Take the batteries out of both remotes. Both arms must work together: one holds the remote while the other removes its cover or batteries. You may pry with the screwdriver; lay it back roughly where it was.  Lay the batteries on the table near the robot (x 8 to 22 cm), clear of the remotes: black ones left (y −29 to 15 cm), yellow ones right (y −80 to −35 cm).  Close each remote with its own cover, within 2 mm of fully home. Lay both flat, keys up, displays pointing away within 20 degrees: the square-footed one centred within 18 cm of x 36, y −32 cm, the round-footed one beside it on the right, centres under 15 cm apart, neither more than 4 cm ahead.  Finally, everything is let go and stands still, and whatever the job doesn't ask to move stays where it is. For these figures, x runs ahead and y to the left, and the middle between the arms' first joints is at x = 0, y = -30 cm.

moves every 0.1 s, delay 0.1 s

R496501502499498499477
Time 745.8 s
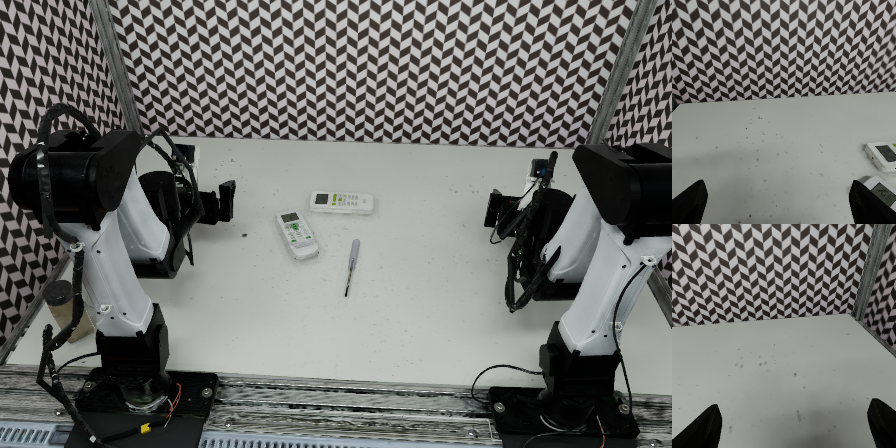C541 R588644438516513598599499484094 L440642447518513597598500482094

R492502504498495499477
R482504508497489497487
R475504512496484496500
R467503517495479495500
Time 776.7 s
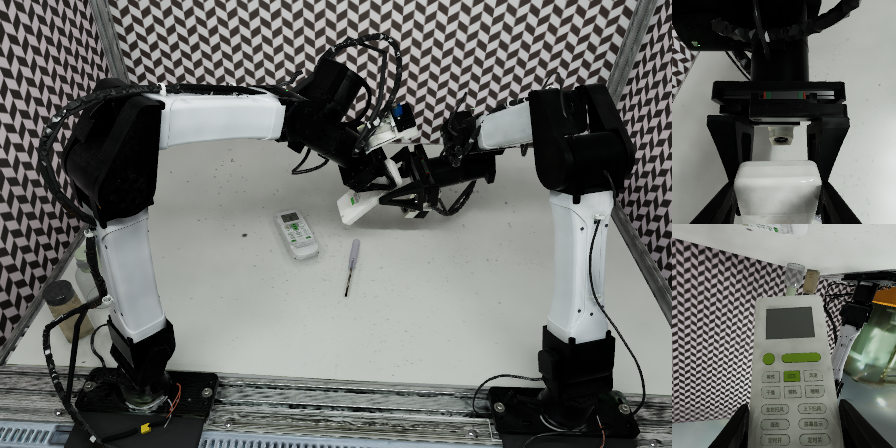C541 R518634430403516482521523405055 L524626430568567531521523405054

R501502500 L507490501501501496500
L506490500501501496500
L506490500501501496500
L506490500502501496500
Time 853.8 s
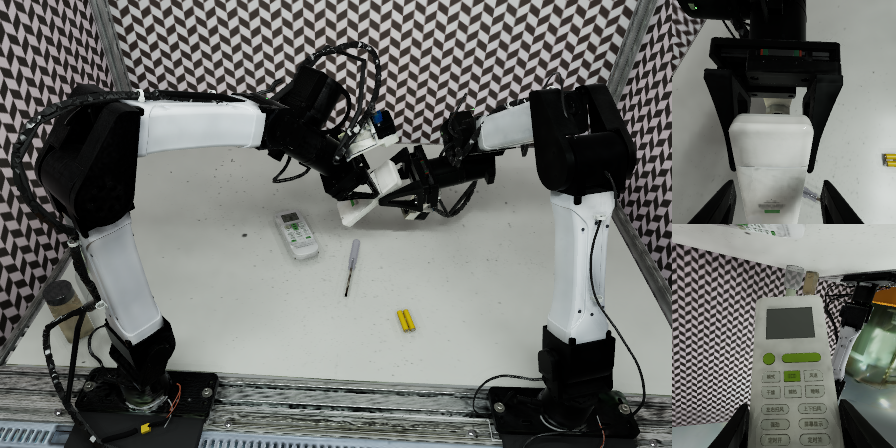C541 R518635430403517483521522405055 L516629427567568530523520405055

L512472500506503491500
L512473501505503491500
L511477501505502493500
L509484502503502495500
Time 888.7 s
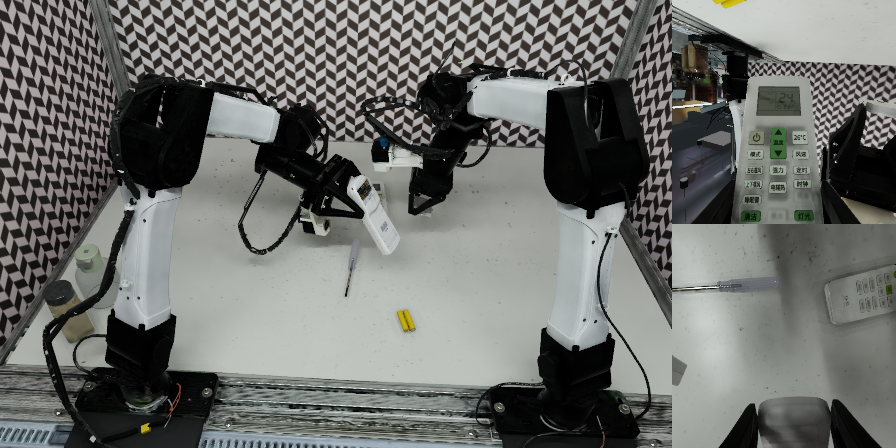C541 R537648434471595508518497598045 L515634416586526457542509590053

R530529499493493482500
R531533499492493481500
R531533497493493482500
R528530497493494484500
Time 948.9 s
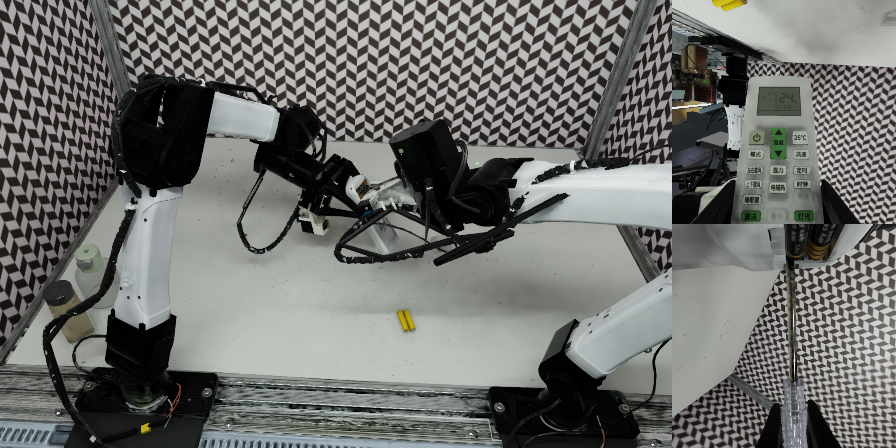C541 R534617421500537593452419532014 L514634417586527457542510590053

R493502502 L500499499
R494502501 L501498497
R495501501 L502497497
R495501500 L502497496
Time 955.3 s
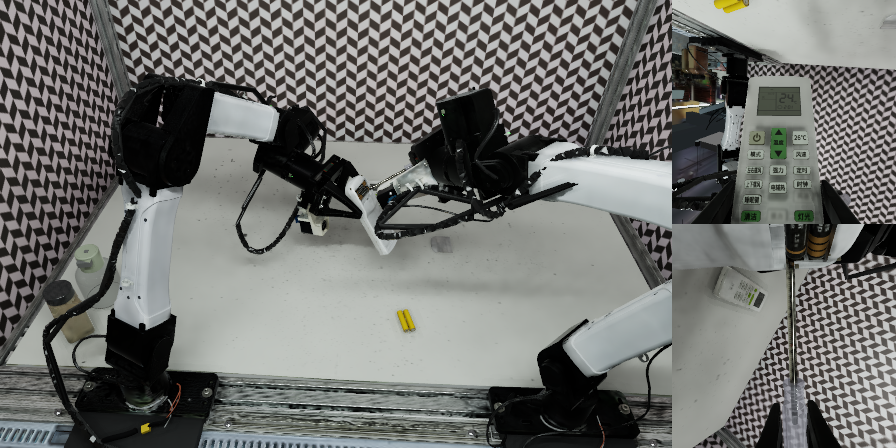C541 R535620428471551581451420534014 L514635417586527457542510590053

R492502500497493505490
R492502500497492505490
R491502500497492504490
R491502499496492504490
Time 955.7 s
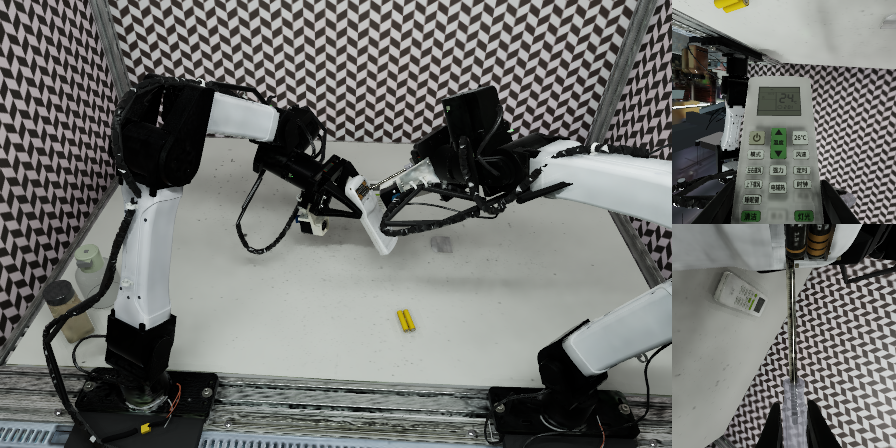C541 R535620429467552579451419534014 L514634417586527457542510590053

R491502499496492504490
R491502499496492504490
R491502499497492505490
R491502499497491505490
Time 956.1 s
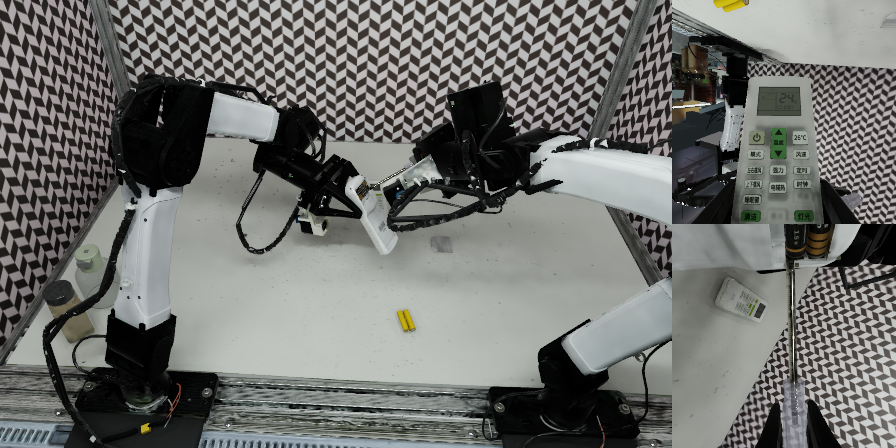C541 R535621430463554576451419534014 L514634417586527457542510590053

R491502499497491505490
R491502499496491504490
R490502498497492504490
R491502498497492504490
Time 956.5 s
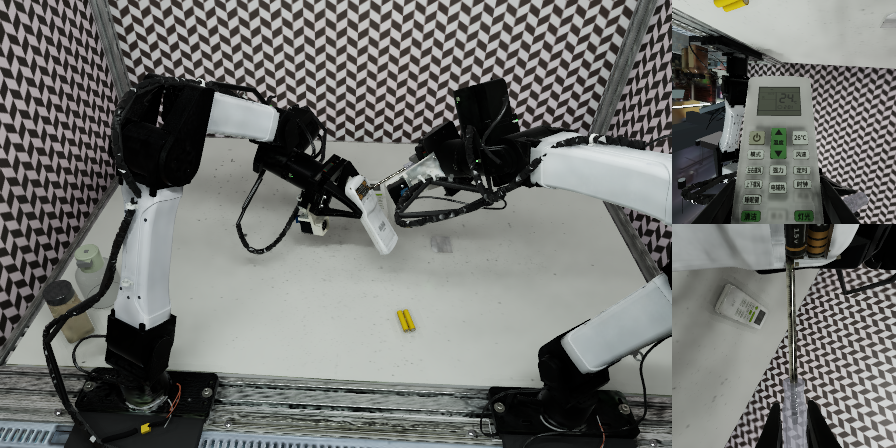C541 R535621431458555572452419534014 L514634417586527457542510590053

R491502497497493504490
R491501496497493503490
R491501496498494503490
R491501495498495503490
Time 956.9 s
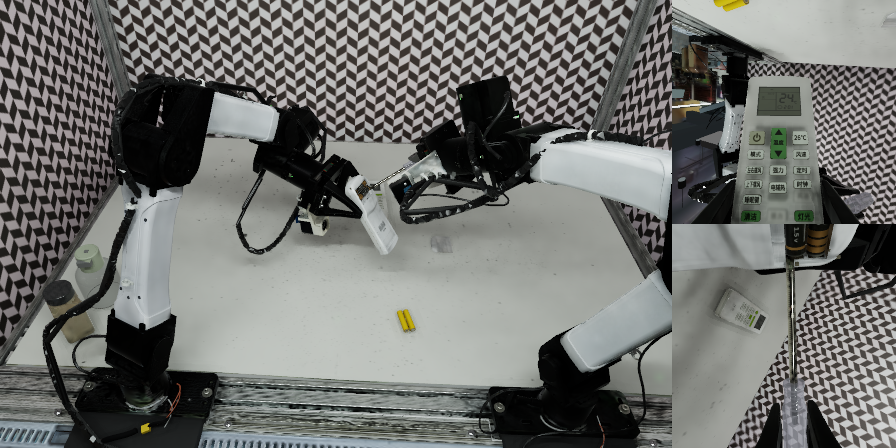C541 R535622432455556570452419534014 L514634417586526457542510590053

R491501495499496503490
R491500495499496502490
R491501495499496502490
R491501495499496502490
R491501495499496502490
R491500495499496502490
R492501495499496502490
R491501495499496503490
R491501495499496503490
R492501495499496502490
R491501494499496502490
R491501495498496503490
R491501495498495503490
R491501496498494503490
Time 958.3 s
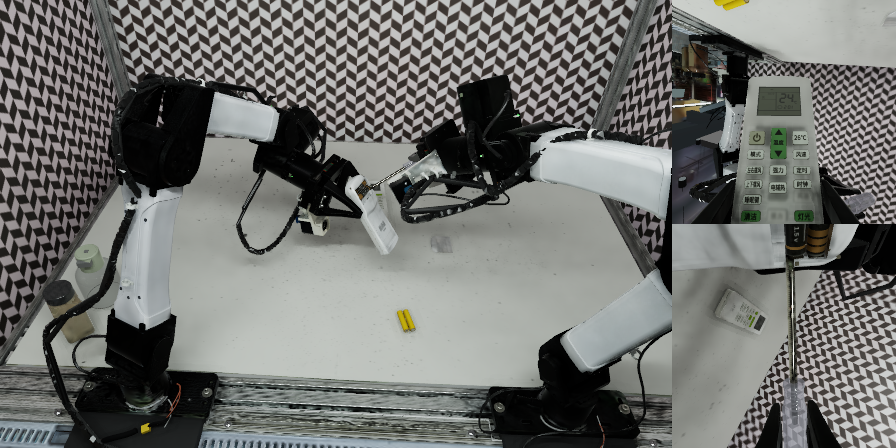C541 R535622432455556569452419534014 L514634417586526457542510590053

R491502497497493504490
R491502497496492504490
R491502497496492504490
R490502497496492504490
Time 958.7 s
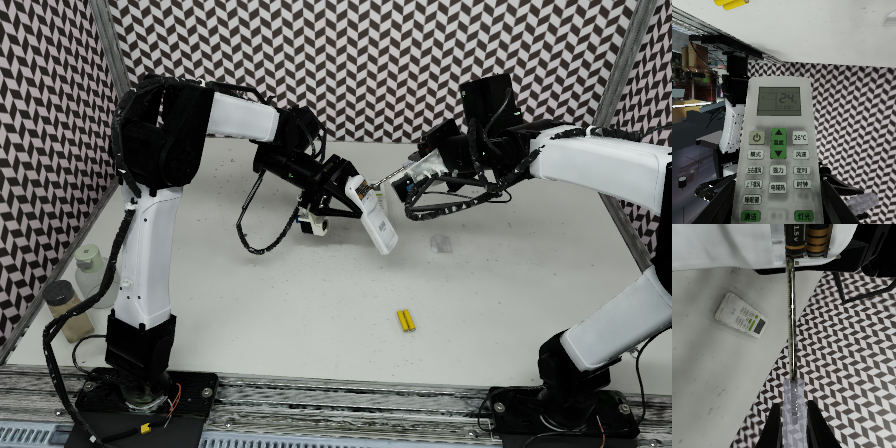C541 R534622433452556567452419534014 L514634417586526457542510590053

R490502497496492504490
R490502497496492504490
R490501496497492504490
R490501496497492504490
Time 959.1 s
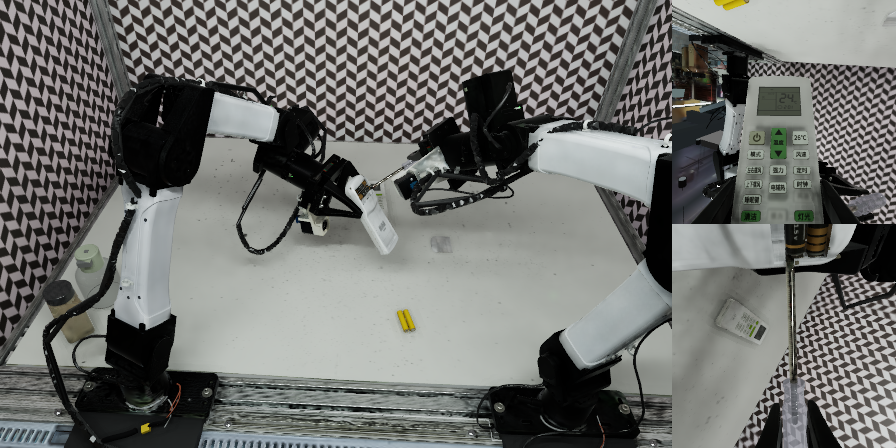C541 R534623434448557563452419534014 L514634417586526457542510590053

R491501496496492504490
R490501496496492504490
R490501496496492504490
R490501496497492504490
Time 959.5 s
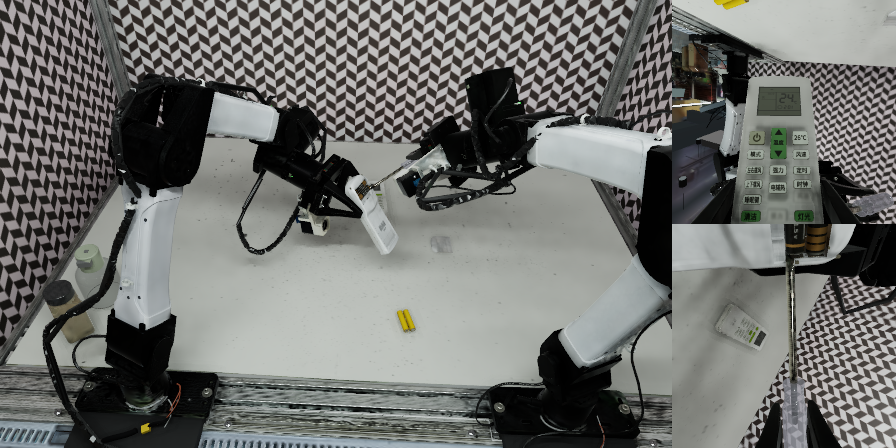C541 R534623435444558559452419534014 L514634417586526457542510590053

R491501495497492504490
R491501495497493504490
R491500494497494503490
R491500494498495503490 L500501502
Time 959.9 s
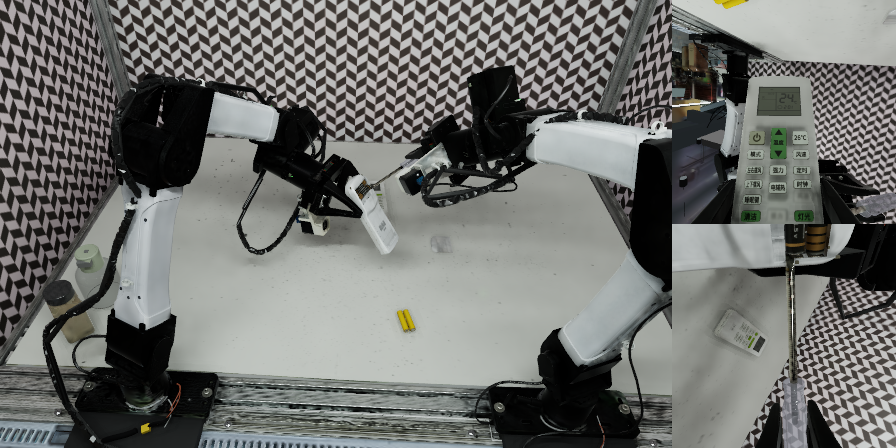C541 R533624436441558556452419533014 L514634417586526457542510590053

R492500493498495502490 L500502502
R492500493498496502490 L500502502
R492500493498496502490 L500502502
R492500493498496502490 L500502502
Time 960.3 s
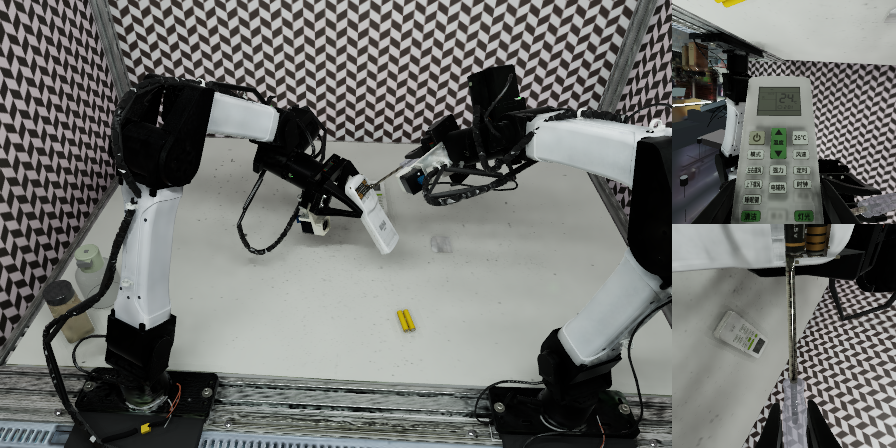C541 R533624436440558555452419533014 L514634416586525457542510590053

R492500493498496502490 L500502502
R492500493498496502490 L500502502
R492500493498497502490 L500502502
R492500493498497502490 L500502502
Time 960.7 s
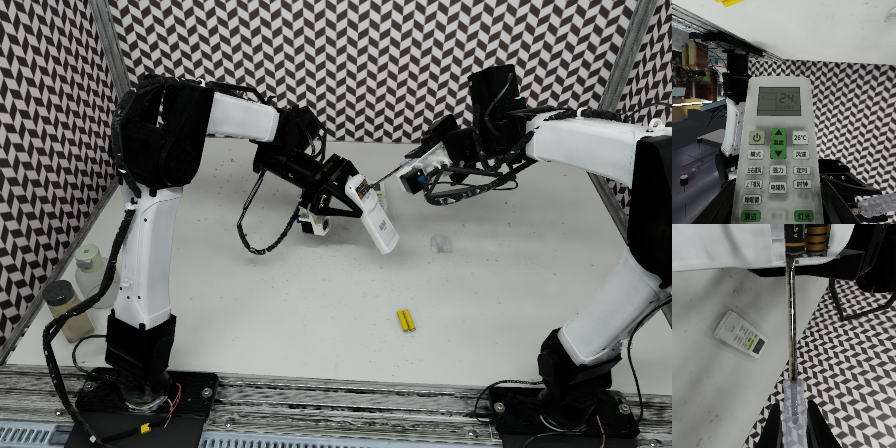C541 R533624436439558555452419533014 L514634416587525457542510590053

R492500493498497502490 L500502502
R492500493498497502490 L500502502
R492500493498497502490 L500503502
R492500493498497502490 L500503502
R492501493498496502490 L500503502
R492501493498496502490 L500503502
R491501494497495503490 L500503502
R491502495497493503490 L500503502
R491502495496492504490 L500502502
R490502495496492504490 L500502502
R490502495496492503490 L500503502
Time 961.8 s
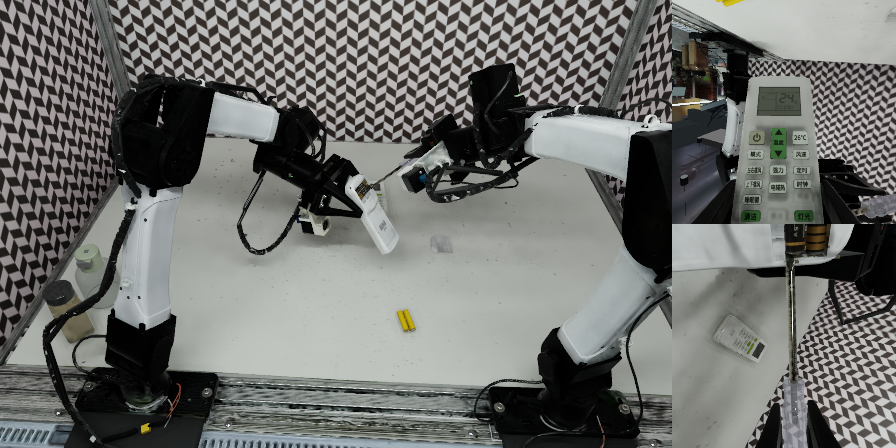C541 R533624437437558551452419533014 L514634416587525457542510590053

R490502495496492503490 L500502502
R490502495496492503490 L500502502
R490502495496493503490 L500503502
R490502495496493503490 L500503502
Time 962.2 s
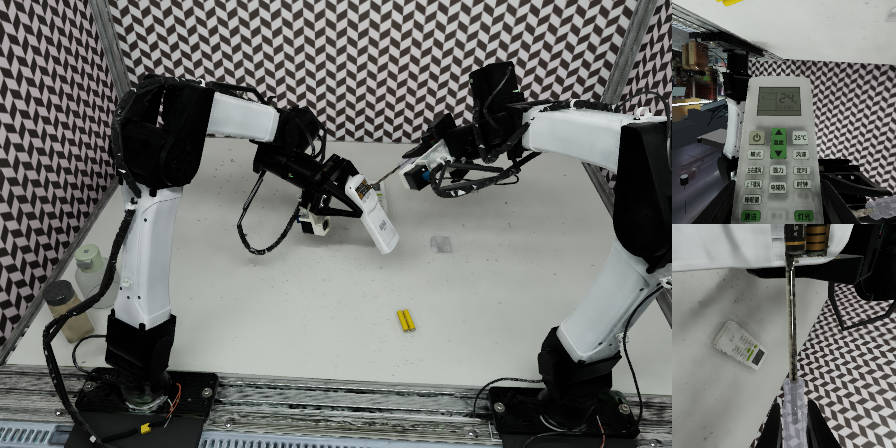C541 R532625437433558547452419533014 L514634416587525456542510590053

R490502495496492504490 L500503502
R491502495496492504490 L500502503
R491501495496493503490 L500502503
R491501494497494503490 L500502503
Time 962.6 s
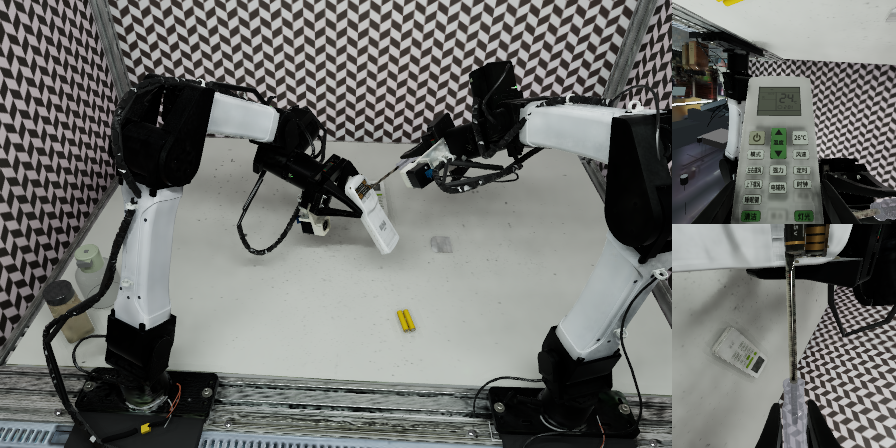C541 R531626438430558541453418533014 L514634416587525456542510590053

R492500494497495502490 L500503503501499503490
R492500493498496502490 L500503503501499503490
R492500493498496501490 L500503503501499503490
R493500493498497501490 L499503503501499503490
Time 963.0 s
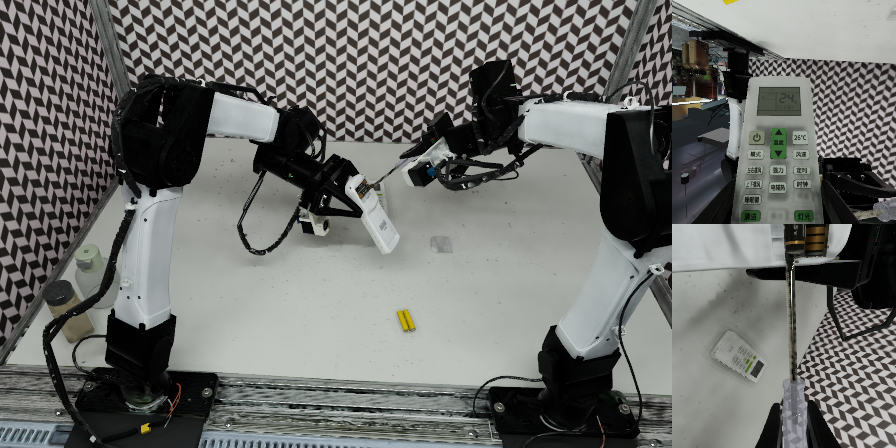C541 R531626439428557539453418533014 L514633416587524456543510590053

R493500493498497501490 L499503503501499503490
R493500493498497501490 L500503503501499503490
R493500493498498501490 L500504503501499504490
R493501493498498501490 L500504504501498504490
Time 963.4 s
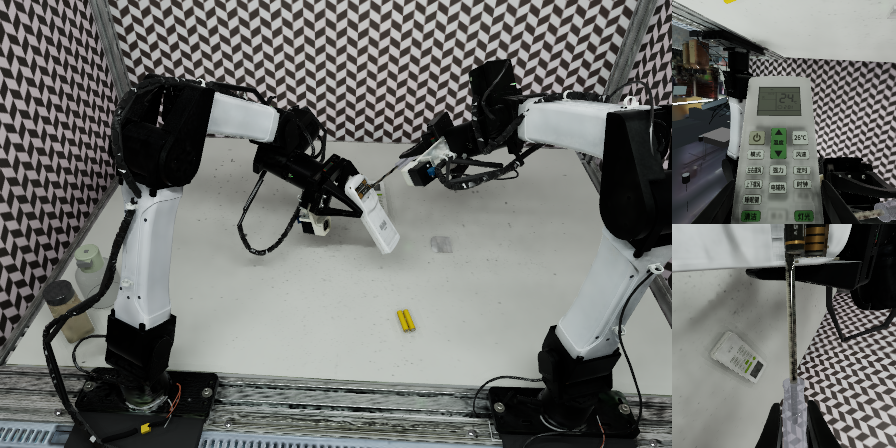C541 R531626439428557538452418533014 L514633416587524456543510590053

R493501493498498501490 L500504504501498504490
R493501493498498501490 L499504504501499504490
R493500493498498501490 L500504504501499504490
R493500493498498501490 L499504504501498504490
R494501493 L500504504501498504490
R494500494 L500504504501498504490
R495500495 L500504504501498504490
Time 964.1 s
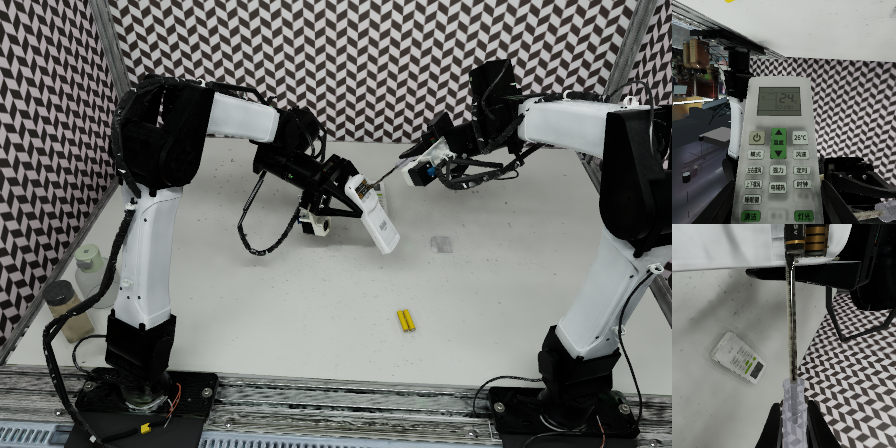C541 R531626438428557538452418533014 L514633416587524456543510590053

R496500496498499502490 L500504504501498504490
R500499500497499502490 L499504505501498504490
R503498503496500502490 L499504505501498504490
R508498507494502502490 L499505505501498504490
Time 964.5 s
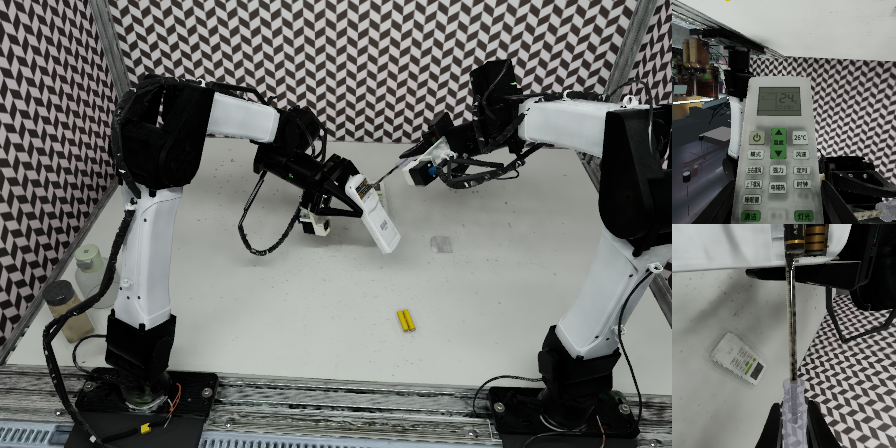C541 R531626439427557537453418533014 L515633416587523456543510590053

R512496510494504502490 L498506504501498504490
R509501511492504499490 L495504499500498505490
R505507512490505496490 L491502494499498505490
R496518510488503490490 L484497483499499506490
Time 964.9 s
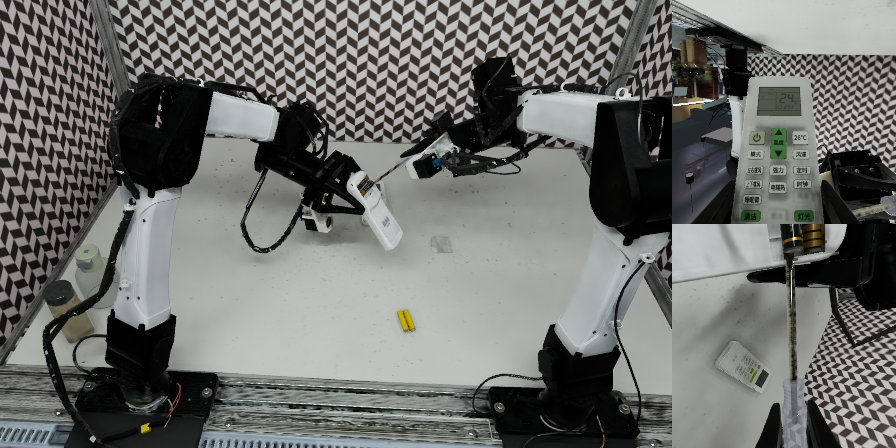C541 R531626439424557529456420540014 L515631416587523457543507590053

R490528509487503485490 L478492473499499506490
R494526509491504485490 L481493476498499505490
R494527501490503484490 L478493475497499506490
R496522496489502484490 L475503478495497509490
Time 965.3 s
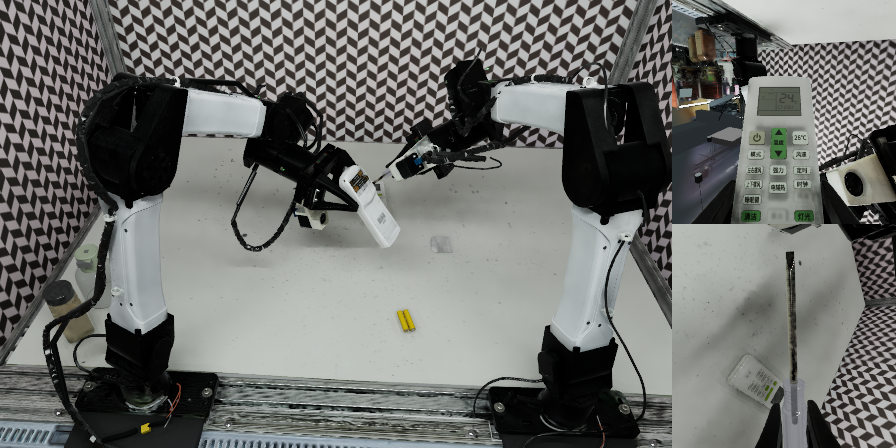C541 R526635441428567518447431549014 L512622408587521456545501589053

R496514499492502486490 L475514481493496511490
R492521493490501484490 L473511478493496511490
R493527488488500482490 L472506477494496511490
R498520491490501485490 L477510483494496511490
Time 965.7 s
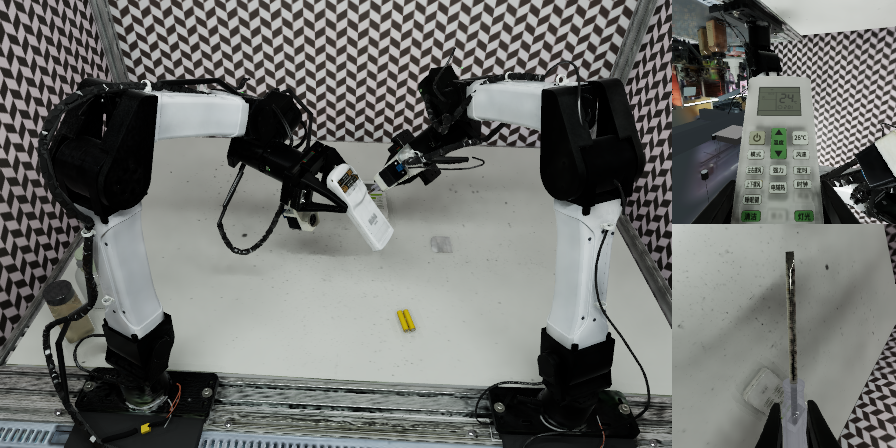C541 R520641439436577509438442553014 L507617400587520455546501589053

R498522489490500483490 L480513488493496511490
R498524485489499480490 L483518493493496512490
R496526483488498478490 L485524498492496512490
R495530477487496476490 L487524502493496512490
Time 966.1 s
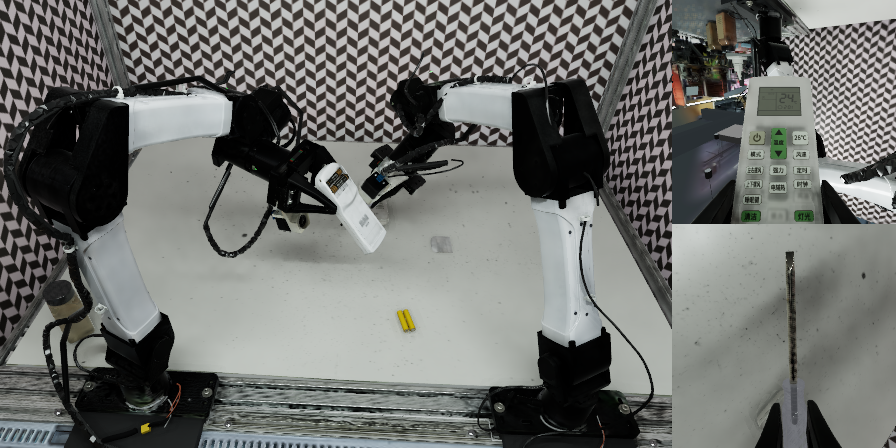C541 R515650436447585497428457554014 L504612394587520455546500589053

R500529473487496475490 L489525505494496512490
R505527473488495474490 L490525506494496512490
R508524473489495474490 L490525507494496511490
R510522475491495475490 L491525508494495511490
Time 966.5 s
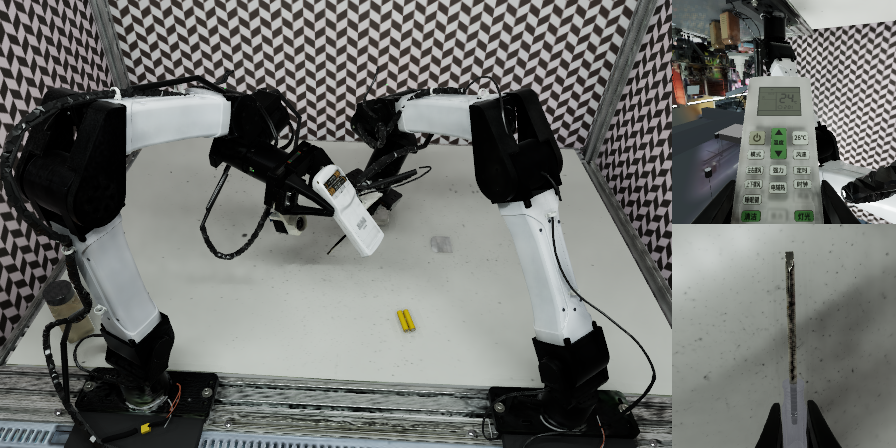C541 R508660430464592482417477550014 L503612393587520454546501589053

R514514480493498480490 L492524507495496511490
R517512486495499484490 L495523505496497510490
R519510492497501487490 L497518504498499508490
R517511495498501489490 L498512502499499505490
